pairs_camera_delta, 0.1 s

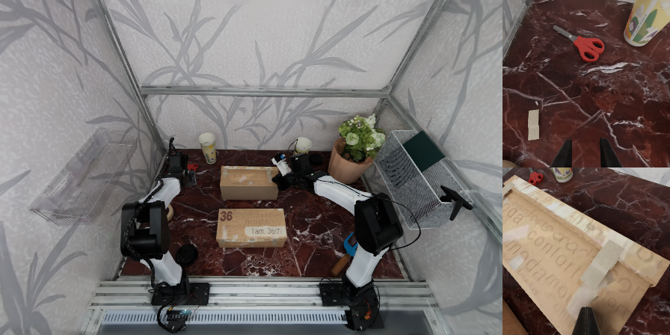R 105 56 929, -57 6 82, 76 -34 55, 0. L -300 51 955, -14 1 99, 98 -16 14, 23. Camera 879, 1 -65 -76

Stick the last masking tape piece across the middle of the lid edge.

R: position x=+0 y=+3 z=+4 rotation rx=-1.0 ry=+0.6 rz=-0.2 | L: position x=-23 y=+30 z=+20 rotation rx=-3.5 ry=-0.1 rz=-0.8 grip=+10
